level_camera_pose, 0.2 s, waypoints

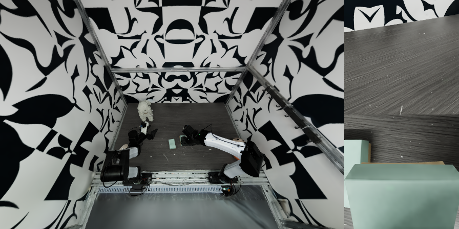R 102 791 351, -30 92 27, 95 25 19, 50. L -152 752 456, 60 15 79, 80 -14 -58, 72. Camera 893, 0 78 62, 100 -1 0
R525698338470592527595525519050 L462688364560515579580486442072

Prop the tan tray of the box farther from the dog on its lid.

R520690343444574537580536549048 L480680357589506546546492412072
